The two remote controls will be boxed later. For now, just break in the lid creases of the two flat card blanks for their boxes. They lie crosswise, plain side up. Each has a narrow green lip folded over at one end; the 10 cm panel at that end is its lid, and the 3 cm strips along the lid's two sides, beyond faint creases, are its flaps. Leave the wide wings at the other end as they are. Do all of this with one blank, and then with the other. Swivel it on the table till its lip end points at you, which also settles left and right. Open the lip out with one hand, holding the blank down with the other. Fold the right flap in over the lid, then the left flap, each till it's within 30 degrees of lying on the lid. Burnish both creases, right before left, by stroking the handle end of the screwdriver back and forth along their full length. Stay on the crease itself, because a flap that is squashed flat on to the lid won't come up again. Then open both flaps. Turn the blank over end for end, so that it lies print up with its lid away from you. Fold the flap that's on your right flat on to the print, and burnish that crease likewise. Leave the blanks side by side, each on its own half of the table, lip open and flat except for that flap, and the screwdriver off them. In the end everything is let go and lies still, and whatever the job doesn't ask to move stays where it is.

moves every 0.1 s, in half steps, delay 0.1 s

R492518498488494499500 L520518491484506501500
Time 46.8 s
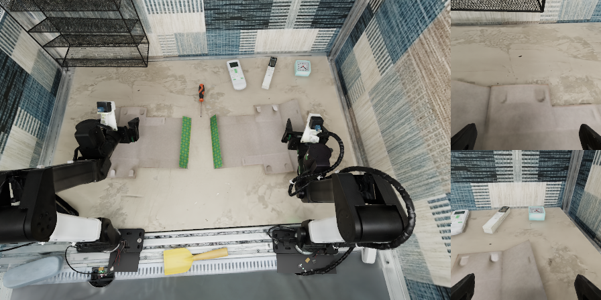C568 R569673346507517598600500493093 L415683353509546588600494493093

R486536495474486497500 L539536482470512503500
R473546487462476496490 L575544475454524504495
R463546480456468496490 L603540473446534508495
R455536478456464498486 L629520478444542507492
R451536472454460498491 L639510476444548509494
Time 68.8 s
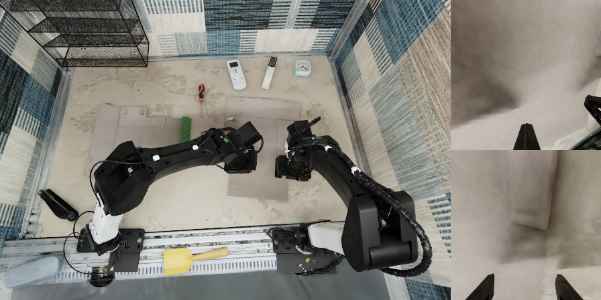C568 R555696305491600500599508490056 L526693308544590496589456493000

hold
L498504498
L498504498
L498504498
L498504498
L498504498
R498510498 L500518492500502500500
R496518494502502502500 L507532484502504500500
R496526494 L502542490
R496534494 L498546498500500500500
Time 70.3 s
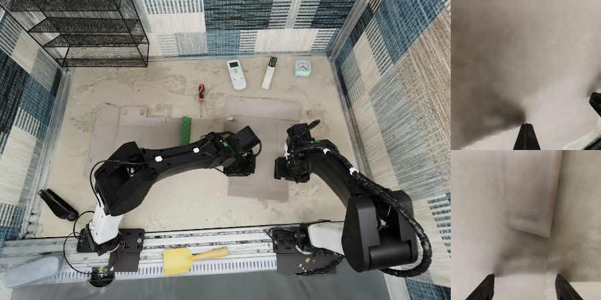C568 R554699305488599503599512491056 L525699306542590494590457493000

R452502510503496526500 L422610464484498543500
R458502508501496522500 L433598473486498537500
R464500508501498518500 L445586478489498532500
R468498509501498518500 L445586480489498532500
R472498507501500516500 L445586478489498532500
R472496507499500516500 L445586478489500532500
R474494505499500516500 L445586478489500532500
R474490503499500514500 L445586478489498532500
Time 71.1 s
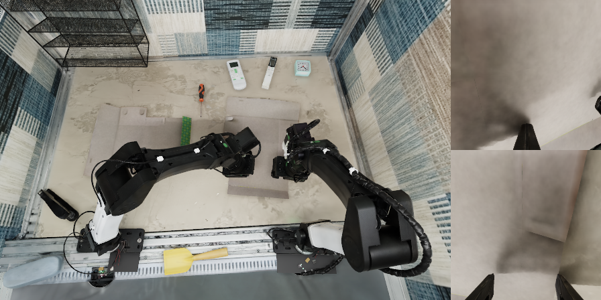C568 R553698305486599503599515491057 L525699306542590494590457493000

R476488501499500514500 L445586476489498532500
R474482501497500516500 L445586478489498532500
R474476499497500516500 L445586478489498532500
R482474499499502512500 L445584478489498532500
R494478496498504506500 L445586478489500532500
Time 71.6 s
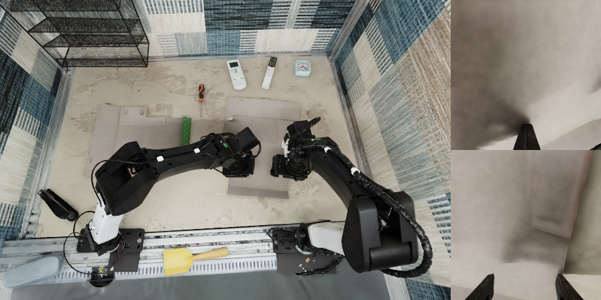C568 R551695306482598503598518491057 L525699306542590494590457493000

R518488491496504492500 L445586478489498532500
R536498492495504480500 L445586478489498532500
R547514486493504472500 L445586478489498532500
R551526482491502468500 L445586478489498532500
R531534487495502482500 L445586478489500532500
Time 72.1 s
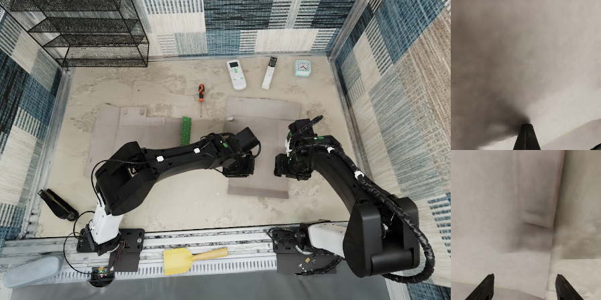C568 R556694306493600503599508490057 L525699306542590494590457493000

R508542490496502496500 L445586478489498532500
R488544489496502510500 L445586478489498532500
R476538493497500520500 L447584478489498532500
R470528495499500526500 L445586478489500532500
R464522492497500530500 L445586478489500532500
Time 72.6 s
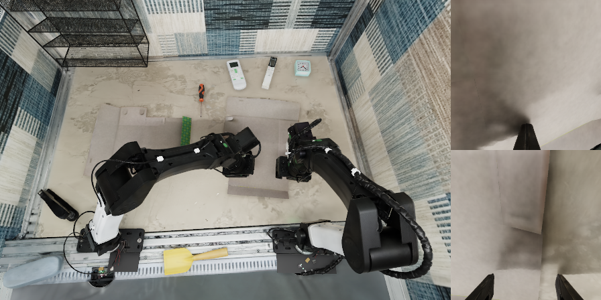C568 R556698305490599502599510490057 L525699306542590494590458493000

R458508498499498528500 L445586478489498532500
R452498506503494526500 L445586478489498532500
R464494502501496520500 L445586478489498532500
R476492501499496514500 L445586478489500532500
R472484499499496516500 L445586478489500532500
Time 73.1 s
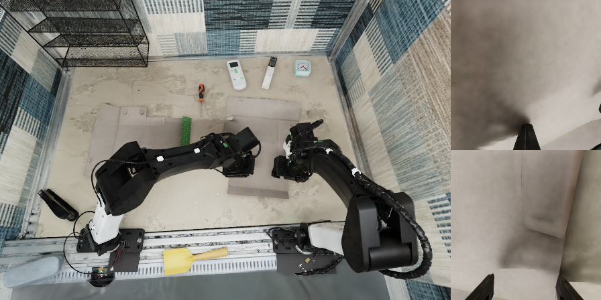C568 R553697305482598502598518490057 L525699306542590494590458493000

R470478497499498516500 L445586478489498532500
R466474498499498518500 L445586478489498532500
R462474498499500518500 L445586478489498532500
R456474500499498522500 L445586478489498532500
R450472502501498526500 L445586478489500532500
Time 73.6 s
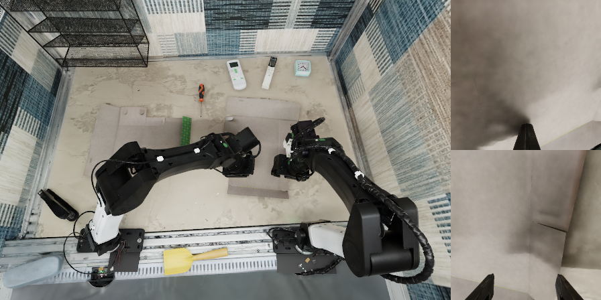C568 R551694305479598503597521490057 L525699306542590494590458493000

R448480498500498534493 L445586478489500532500
R452490492500498538493 L447584478489500532500
R456498494502494544486 L445586478489498532500
R460504498506492552489 L445586478489498532500
R470514501508492554484 L445586478489498532500
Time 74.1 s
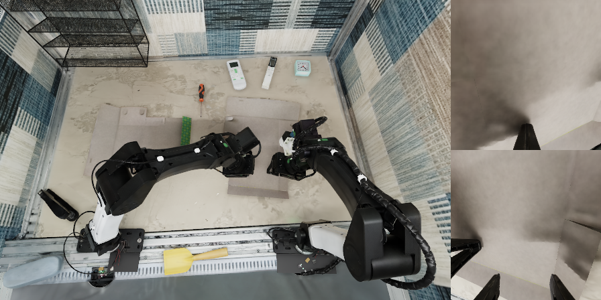C568 R545691306461592504592539492041 L525699306542591494590458493000

R478520503510494554490 L445586478489498532500
R486530497504498540490 L461570482493500524500
R490536494501500528495 L476554489495500516500
R486530489499498518500 L508504500502502498500
R485524487497498512500 L539456516507502480500
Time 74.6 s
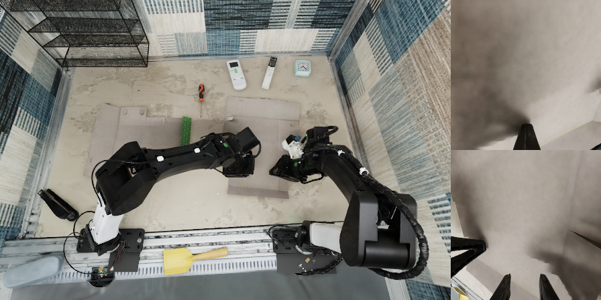C568 R546696306445583506583555491026 L525699306542591494590458493000

R486512491498498510500 L522444509505502488500
R488504497498500508500 L504434504502500496500
R488500493498500510500 L500422500
R488494491496500510500 L500412500506500496500
R485474481492498510500 L486446499506502510514
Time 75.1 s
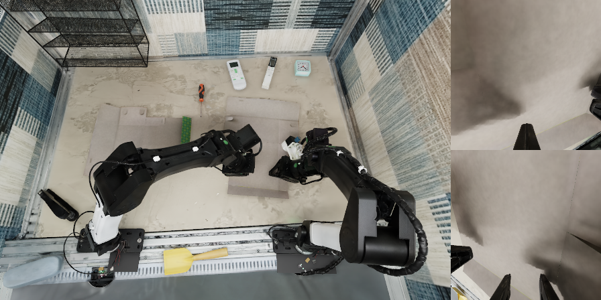C568 R545696305445583506583555491026 L524692306540591493591459493001

R479452473485498511500 L466488494503502526509
R474426493497498516494 L438504493502504548525
R467414513507500520494 L416508490501504562517
R457456514509500526484 L432506503505506560531
R449502512507498530487 L446506510508506554521
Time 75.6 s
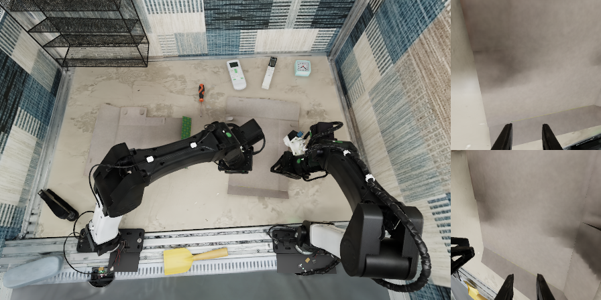C568 R543685308441580510580560494010 L515688307517598496598483493042

R454542498499498526486 L469536513506506538522
R464562490495498520494 L485564511507504524511
R477552487493500514500 L490564508503504512506
R487538487493502512500 L498552506502502502500
R486516493496500510500 L504528506
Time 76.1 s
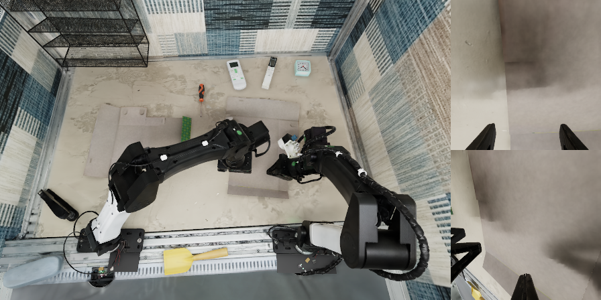C568 R540693306437577508577563493000 L513694308506600498600494492058

R486504495496500510500 L506514506
R486502495498500510500 L508506504
R486502495498500510500 L506506502
R486502495498500510500 L504506502
R486502495498500510500 L502506504
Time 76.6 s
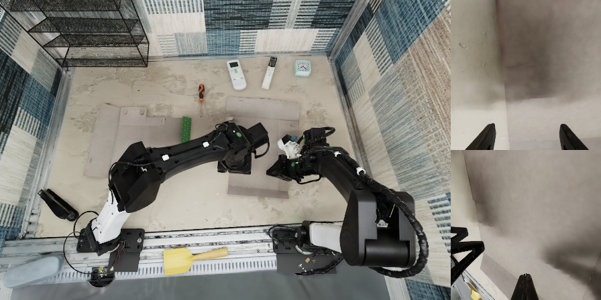C568 R540694306437577508577563493000 L513695309507600498599493492058

R486502495498500510500 L504506504
R488502495496500510500 L504506502
R490504492496500508500 L502506502
R494504492496500504500 L500506502
R496502494 L500504500
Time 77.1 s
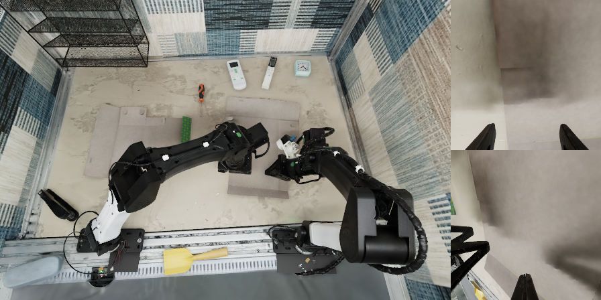C568 R539694306434575507574566492000 L514695309508600499599492491058

hold
hold
hold
hold
R507488488494500494500 L500470502
R511474476487500487500 L500436502498500498500
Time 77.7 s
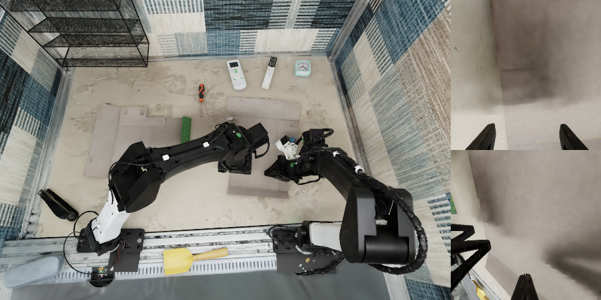C568 R539693305434575505574566490000 L514695309508600499599492491058

R541468474484502463514 L526422505499500480489
R571466481487502437512 L552422506500500462489
R598478492490504413530 L572436505499500444473
R614492495490506399521 L590440508501500430479
R606500505494506404530 L584452508501500432472
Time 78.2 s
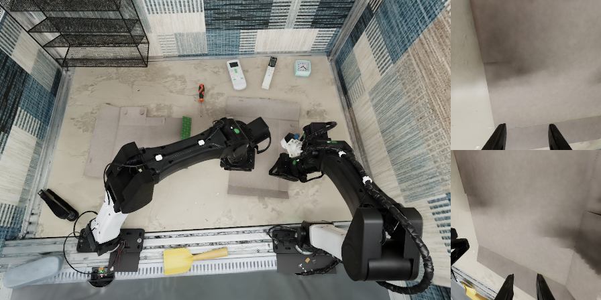C568 R548688304463593502592537489036 L520689309526596497596474491024

R593500518502504412519 L576460505503500436482
R565522517503502438517 L554490502500500454481
R542550510502500460508 L536512498499498468490
R528554499499502478500 L522516497499498480500
R520546491497502488500 L510514494496498490500
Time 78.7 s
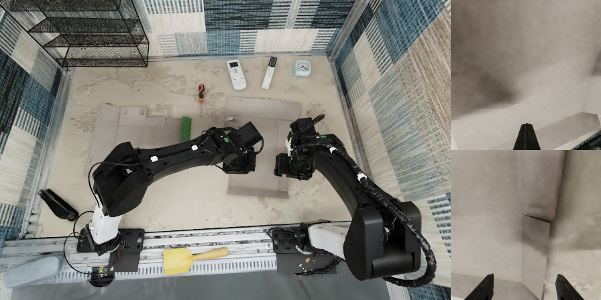C568 R554694303488599499599512490058 L524695307540592496591460491000

R516518503500502490500 L514492499498498490500
R516500511504502492500 L518480501498498490500
R516496511504502492500 L518480501498498490500
R516496509502502492500 L516480501498498492500
R516496509502502492500 L516480501498498492500
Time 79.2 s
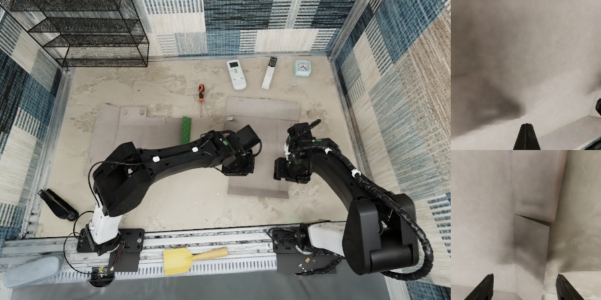C568 R554697303489599499599511490058 L524696307540591495591460491000

R516496509502502492500 L516480501498498492500
R516496509502502492500 L516480503498498492500
R516496509502502492500 L516480503498498492500
R514496509502502492500 L516480503500500492500
R512496507502502492500 L516482503500500492500
R508496506 L512484505502500494500
R506496504 L508488504
L506492502
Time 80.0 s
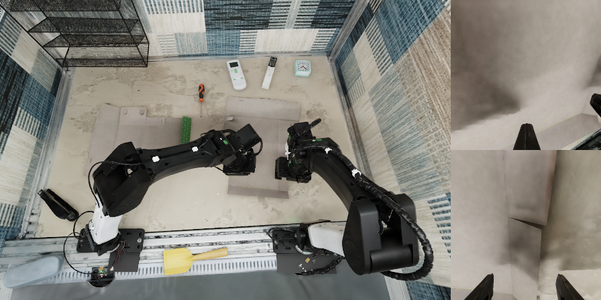C568 R556696304492600500599508490058 L525695307543590495590457492000

L504494502
L502494502
L500494502
L500494502
L500494500
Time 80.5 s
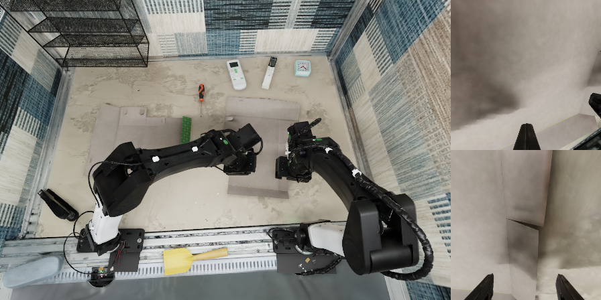C568 R556696304492600500599508490058 L526694307543590495590457492000

L500494500
L500496502
L500496502
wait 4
R496506502 L500516502
R494512502500496498500 L502534502
R496516502 L502540502
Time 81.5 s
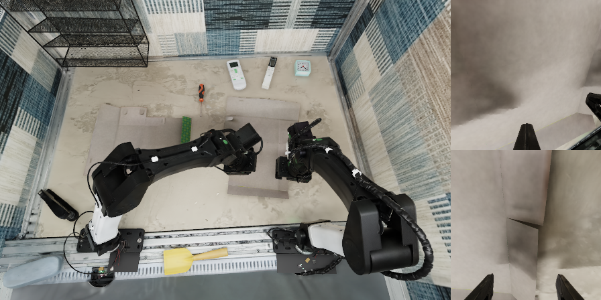C568 R556696304492600500599508489058 L526693308545589496589455492000

R500520502500498498500 L498546500
R500520502502500500500 L482568491494500510500
R500522500 L471588485491498516500
R494524496500500508500 L441614471485498531500
R486524493499498514500 L420630462480498545500
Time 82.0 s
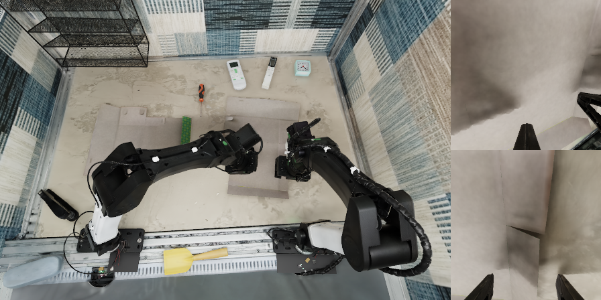C568 R556698305492600501599508489058 L526697308544590496589456492000

R476520493499498520500 L416624460480498547500
R466516494501496528500 L414614458480498545500
R458504502503494528500 L430598465482498537500
R454494510505490526500 L441586471487498531500
R460490506505490520500 L441586471487500531500
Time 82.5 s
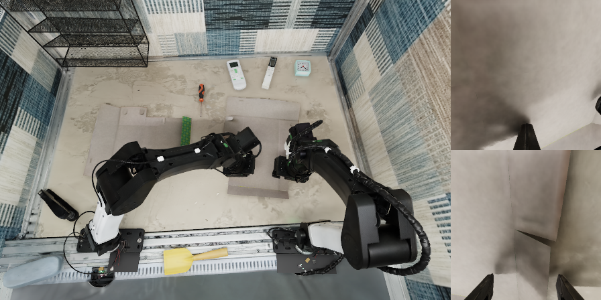C568 R553699305483599502598517487058 L525699307542591496590458492000

R466486504503492518500 L441586471485498531500
R474480501503492514500 L439586471484498533500
R476474501502494510500 L439586469484498533500
R476472497502494510500 L441586469484500533500
R472470497502494510500 L441586471487500531500
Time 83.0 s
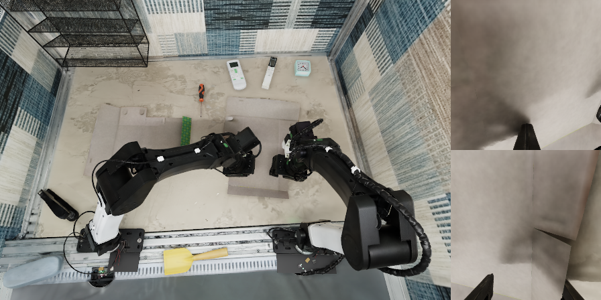C568 R550696306478597502597522489058 L525699307542591496590458492000

R466470496503494516500 L441586471487498531500
R460470498503496520500 L443584471487498531500
R460478496503496528492 L443584471487498531500
R460486492503494532492 L443584473487498531500
R460492496506492542485 L441584473487498531500
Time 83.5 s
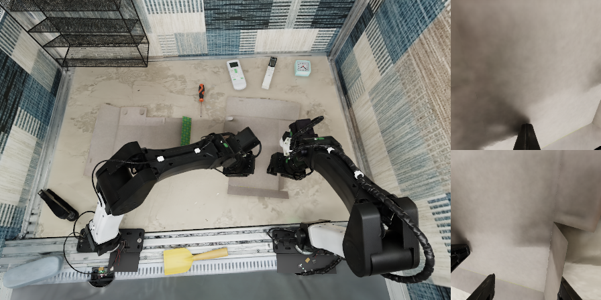C568 R546692306469595502595531490051 L525699307542591496590458492000

R462496500510488550489 L443584473487498531500
R470506501514490553484 L443584473487498531500
R476512503516490553490 L443584473487498531500
R484524499510494540490 L457568478489500524500
R490532496505496530495 L473552483491500516500
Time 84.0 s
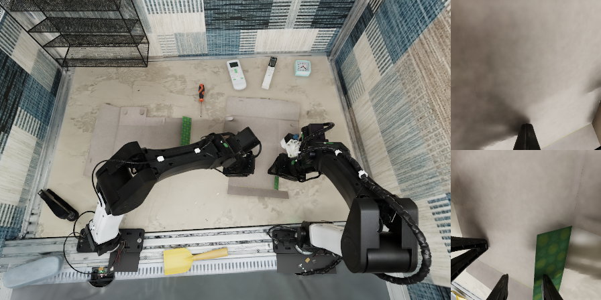C568 R545695306447584506584554489028 L525699307542591496590458492000

R488526491501494518500 L506502496498502498500
R487520487501494512500 L540454508505504480500
R484508491504494508500 L520444503503502488500
R486502495504494508500 L502432498498500496500
R488496493502496506500 L500416498500500496500
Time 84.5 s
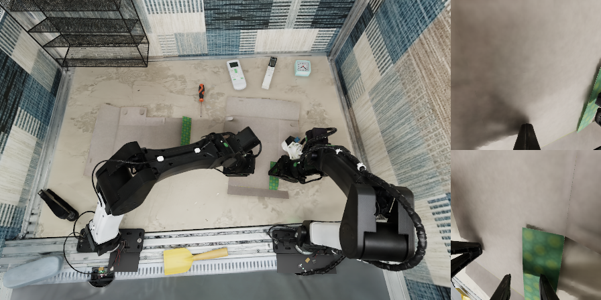C568 R545697306444583506582556488026 L524698307540592494591460493000

R488492491502496506500 L506400500504502492500
R485470481496494508500 L492430498504502506514
R481450471492494510500 L472470495503502522509
R474424493501494514494 L444486491502504542525
R467410513511496519494 L422492489499506558517
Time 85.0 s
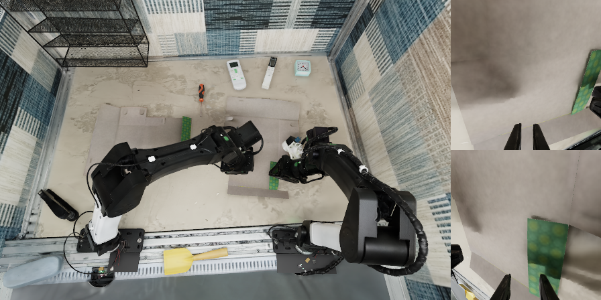C568 R545692305444583504582556488024 L519691306531595495595469494017

R457452516515496525484 L438490499504506554531
R447498514513496529487 L452492508506506548521
R454538498505494524486 L472522509506506534522
R464554492501494520494 L488548509505504520511
R478546489499496514500 L496550506504504508506
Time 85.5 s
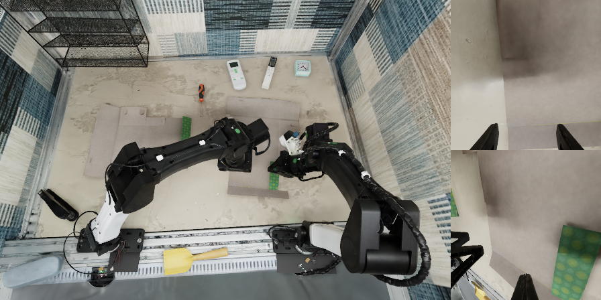C568 R540692307437577507577563491000 L513693309506600498600494492058

R485532487498498510500 L504538504502502498500
R486512493502498510500 L510516504502502494500
R486500497502498510500 L514500505502502494500
R486496497502496510500 L514494505502502494500
R486498495502496510500 L512494505502502494500
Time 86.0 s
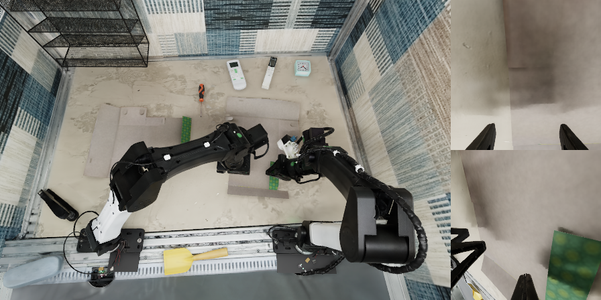C568 R540694306437577507577564490000 L512696309505600498600495492058

R486498495502496510500 L512494505502502494500
R486498495502496510500 L512494505502502494500
R486498495502496510500 L512494505
R486498495502496510500 L510494504
R488498495502498508500 L510494504
R492500496 L508494502
R494502496 L506494500
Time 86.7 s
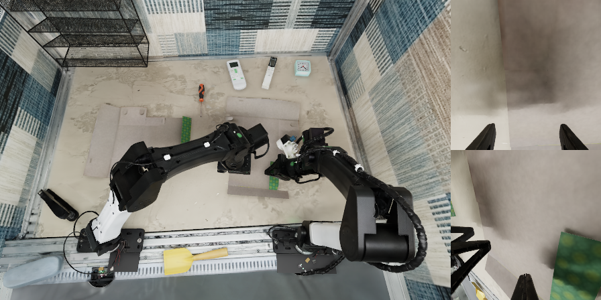C568 R539694306434575507574566491000 L513696309506600499600494492058

R498500496 L504494500
L504494500
L502494500
L502494500
L502494500
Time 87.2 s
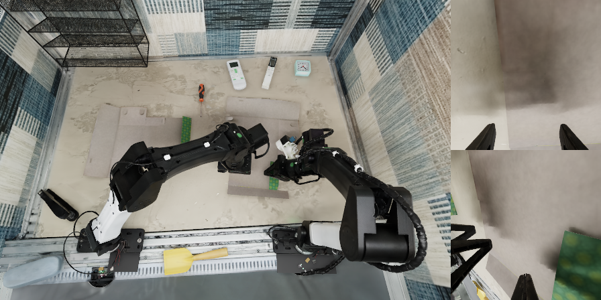C568 R538694306433574507574567491000 L513696309507600499599493491058

L502494500
L502494500
L502494500
L502494500
L502496500
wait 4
R504514498 L502506500500500496500
R506528498500502498500 L506514500502502494500
R504536500 L504526500502502494500
R502538506502500498500 L500534498
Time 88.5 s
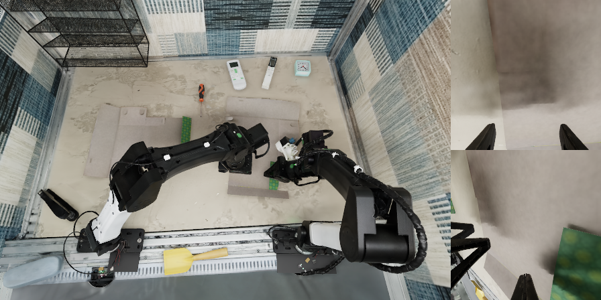C568 R538696304433574506574567491000 L514697310509600500599491491058

R506538506500500496500 L500534494500500496500
R510540502498500492500 L502530490498502496500
R523546483491500482500 L518518491498502490500
R538560464481502469500 L535510490497504484500
R542562456478502465500 L552502492499506476500
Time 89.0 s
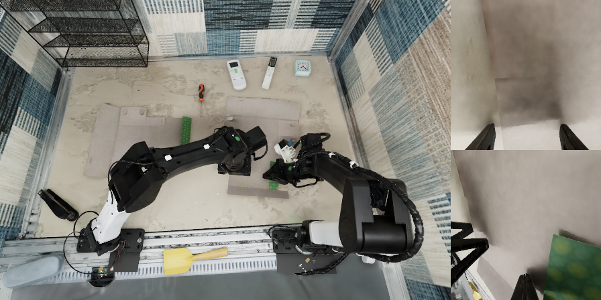C568 R538699305432573506573568492000 L515699309512599499599488491058

R544566446474502463500 L566492493501506470500
R542560456478502465500 L564490493501506472500
R540556466479502469500 L568486491503508470500
R540556466479502469500 L562486495503506472500
R540556466479502469500 L556484499503504474500
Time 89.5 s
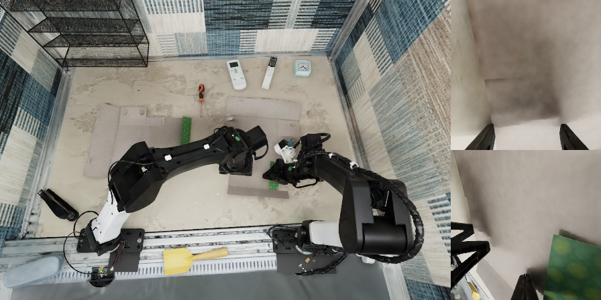C568 R538699305432573507573568492000 L516699309512599499599488491059

R540556466479502469500 L554484496501504476500
R540556466479502469500 L552482496501504478500
R540556466479502469500 L548480494499504480500
R540556466479502469500 L544476492499504482500
R540556464479502469500 L544468492497504482500
R540556464479502469500 L544464492497504482500
R540556464479502469500 L536464498499502486500
R540556464479502469500 L526466501499500488500
R540556464479502469500 L496482504500500502500
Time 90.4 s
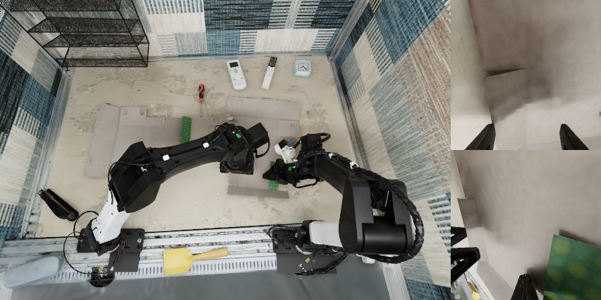C568 R538699305432573507573568492000 L517695309514599498599486491059

R540556464479502469500 L466498504501498516500
R540556464479502469500 L446514506505498526500
R540556464479502469500 L438524505507498530500
R540556464479502469500 L464532508507498516500
R540556464479502469500 L488540507504500504500
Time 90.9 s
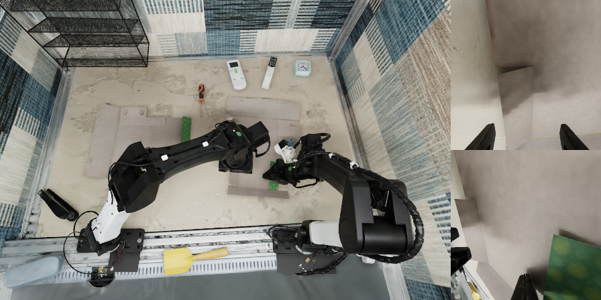C568 R538699305432573507573568492000 L514694309508600500599492491059

R540556464479502469500 L502544500500500494500
R540556464479502469500 L512542499497500488500
R540556464477502469500 L524530491495502484500
R540556464479502469500 L537514488493504480500
R540556464479502469500 L547498488495504478500
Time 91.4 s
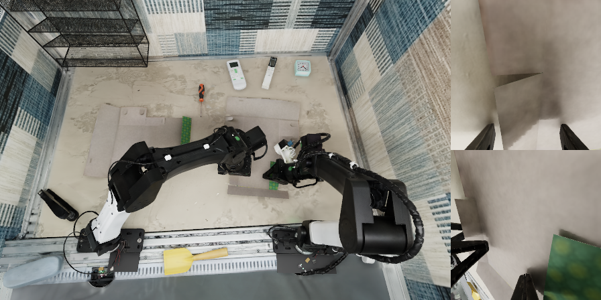C568 R538699305432573507573568492000 L515699308512599498599487491059

R540556464479502469500 L552490490499506476500
R540556464479502469500 L534486494499504486500
R540556464479502469500 L528484493497502488500
R540556464479502469500 L526476497495500488500
R540556464479502469500 L520474501493498488500
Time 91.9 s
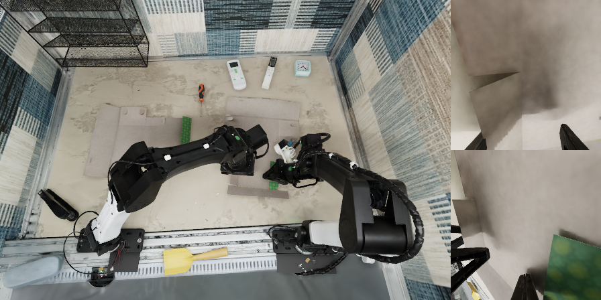C568 R538699305432573507573568492000 L519697308518598496598481491059

R540556464479502469500 L514476501490498490500
R540556464477502469500 L506478496488496493500
R540556464477502469500 L506480496488496493500
R540556464479502469500 L506484496486494493500
R540556466479502469500 L504498492486494493488
